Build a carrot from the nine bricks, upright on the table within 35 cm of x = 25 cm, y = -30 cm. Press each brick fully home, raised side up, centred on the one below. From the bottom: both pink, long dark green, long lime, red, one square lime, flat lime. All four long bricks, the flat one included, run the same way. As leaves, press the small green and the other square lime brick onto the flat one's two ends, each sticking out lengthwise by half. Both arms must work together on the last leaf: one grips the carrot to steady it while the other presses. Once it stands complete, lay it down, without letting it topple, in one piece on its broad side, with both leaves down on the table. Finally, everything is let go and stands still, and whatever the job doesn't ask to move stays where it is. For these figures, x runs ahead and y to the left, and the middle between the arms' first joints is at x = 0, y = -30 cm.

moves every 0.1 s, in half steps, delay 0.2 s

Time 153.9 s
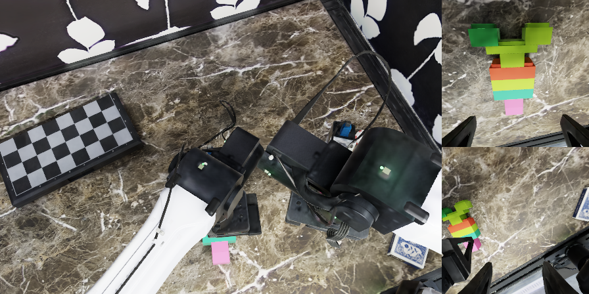C567 R531645285506599513596497473053 L494672284507600498599493508092

L500508500
L500508500
L501508498
L500508500
L500506500
L500506500
L500506500
L500506500
L500506500
hold
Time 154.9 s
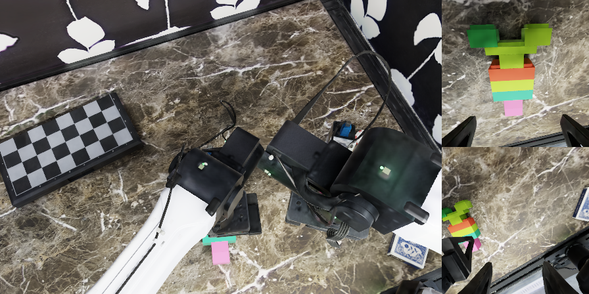C567 R531645285506599513596497473053 L494673284507600498599493508092

hold
hold
hold
hold
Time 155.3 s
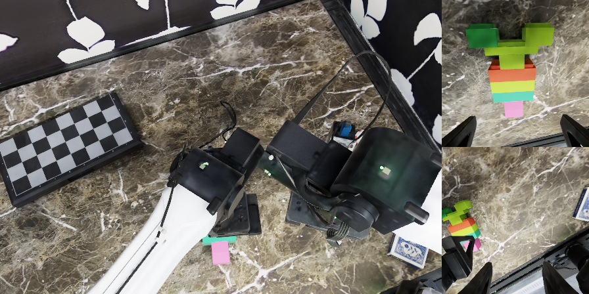C567 R531645285506599513596497473053 L494673284507600497599493508092

hold
hold
hold
hold
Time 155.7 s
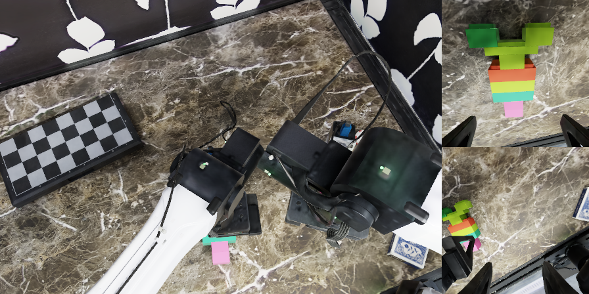C567 R531645285506599513596497473053 L494673284507600497599493508092

done
